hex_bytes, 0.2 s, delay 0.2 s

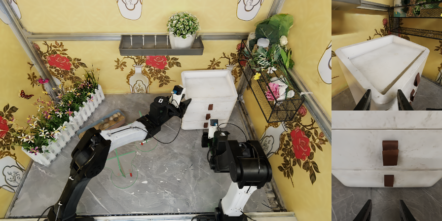R 221 819 552, -6 38 92, 100 0 7, 40. L 99 645 616, 70 6 72, 72 1 -70, 35. Camera 894, 0 76 64, 100 -1 0

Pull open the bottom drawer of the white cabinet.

7A78058277FC7FD806916800800800800800800A0C
